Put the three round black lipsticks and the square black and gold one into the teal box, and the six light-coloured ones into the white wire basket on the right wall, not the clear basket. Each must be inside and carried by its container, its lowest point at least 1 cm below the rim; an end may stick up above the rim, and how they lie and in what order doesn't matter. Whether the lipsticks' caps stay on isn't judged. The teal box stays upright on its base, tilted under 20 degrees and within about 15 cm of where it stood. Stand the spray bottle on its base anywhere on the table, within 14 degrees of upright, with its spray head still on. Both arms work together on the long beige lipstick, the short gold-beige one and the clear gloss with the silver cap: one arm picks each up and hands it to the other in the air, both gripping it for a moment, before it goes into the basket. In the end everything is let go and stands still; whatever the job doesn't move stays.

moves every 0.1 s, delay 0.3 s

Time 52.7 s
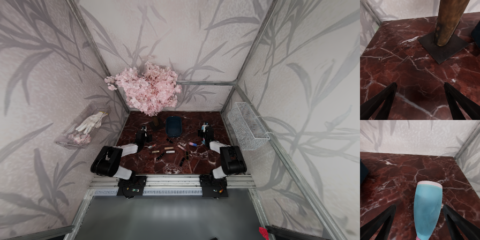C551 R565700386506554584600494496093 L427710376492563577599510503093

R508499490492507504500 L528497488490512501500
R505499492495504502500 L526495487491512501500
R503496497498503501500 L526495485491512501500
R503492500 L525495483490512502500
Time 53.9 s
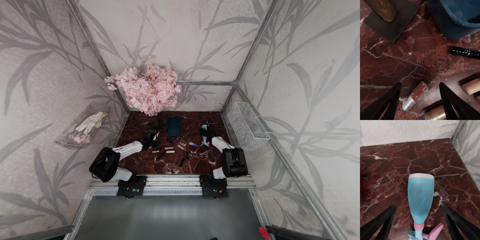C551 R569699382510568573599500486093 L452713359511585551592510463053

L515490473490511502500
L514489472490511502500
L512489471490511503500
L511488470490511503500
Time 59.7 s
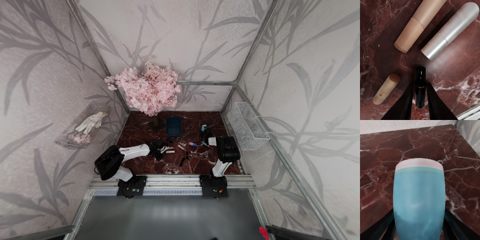C551 R571717387514567573598500481073 L465723330514598515573500431019

R500499500500500500479 L500500500500500500493
R500481503499499497490 L502478505501499500490
R500462506498498495490 L505456510502497500490
R502459511495495489490 L512449522504494499490
R502458517495492484490 L519449533507491497490
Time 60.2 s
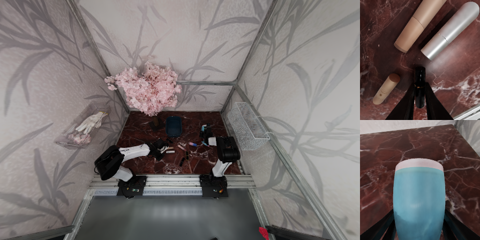C551 R571717387514567573598500481073 L465723330513598514573500431019

R501473512495492485490 L513467526505492498490
R501486507491490483490 L509480525503490500490
R502492507488489480490 L509485529502488501490
R502491513487487478490 L513483536504487500490
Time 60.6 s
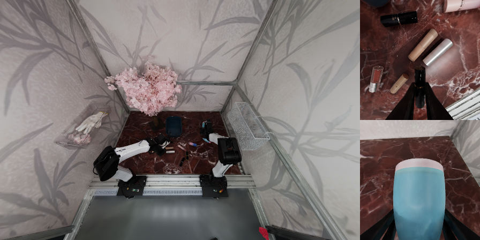C551 R571706393518568571598490485073 L471709338515597521576502436019

R502491516488486476490 L516481541507487498490
R502493514487485476490 L514482537507487497490
R502495512486485476490 L512485535506488498490
R502495512485485476490 L511485535506488497490
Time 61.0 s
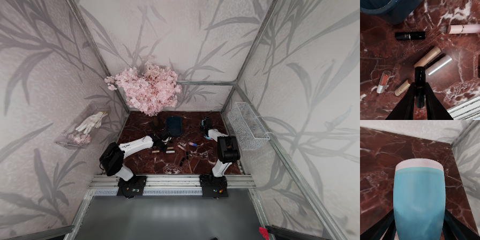C551 R572704396523571566596472496073 L474707346512596524582504443019

R502494512485485477490 L511485536507488497490
R502494512485485477490 L511485536507488497490
R502495510484485477490 L512485537507489497490
R502496509484485477490 L512485537508489497490
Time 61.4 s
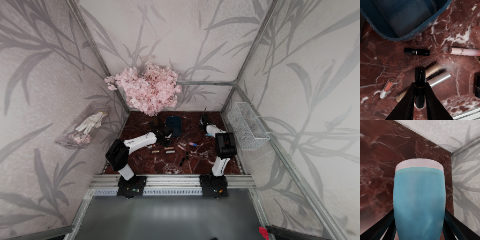C551 R572703401530574561587453514073 L478705354510595529588505452019

R501496508483485477490 L511486537508488497490
R501495507483485477490 L510486537508488497490
R502495507483485478490 L511486539508488496490
R502495506482485478490 L510486540508488496490
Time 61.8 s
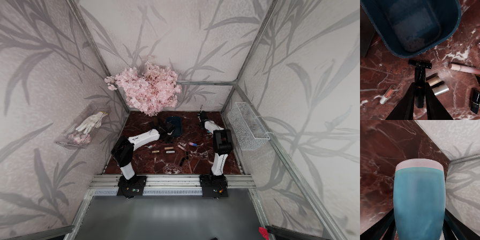C551 R572702406537575555574440532073 L481703363508594534592506461019

R502495506482485478490 L509486540508488496490
R502495505481485478490 L509487539509487496490
R501495503481484479490 L509488539509487496490
R501495502480484479490 L508489539509487495490
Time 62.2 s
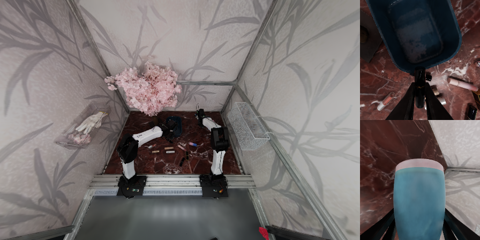C551 R572701410544575550556434550073 L485702372507592539595506470019

R502495502480485479490 L508489541509487495490
R502496502479485479490 L506491541509486495490
R502496501479485479490 L505492542510485495490
R501496499478485479490 L501500535508484496490
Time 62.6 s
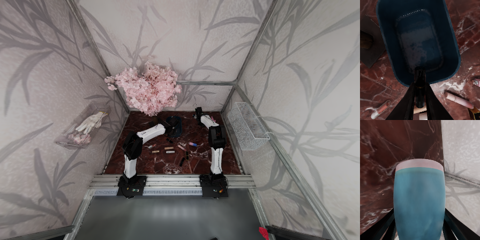C551 R572699413550574546536434566073 L487702381504589544598505481019

R501496498478485479490 L497506530507484496490
R501495497478484479490 L494513523506486497490
R502495497477484479490 L493516518505489497490
R502495496477485479490 L495518514505492497490
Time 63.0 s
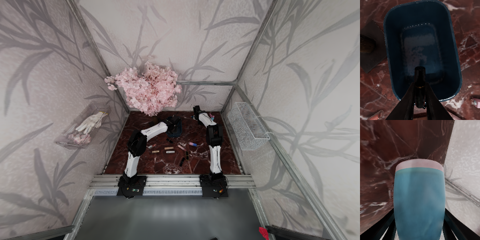C551 R571698415556572541516442580073 L488705389500587549600503494019

R502495497477485479490 L495523510503494499490
R502497496476485479490 L496524509503496499490
R502498495475485479490 L497521509503497499490
R502498495475486479490 L497512509504497499490
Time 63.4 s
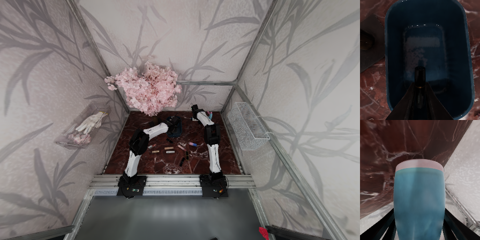C551 R571697417562568538496455589073 L487711391498587550600501502019

R502499494475486479490 L498504511504497499490
R501503493475486479490 L499499511504498499490
R501506492474486479490 L498498510503498500490
R502511493479489483490 L497499508503498500490
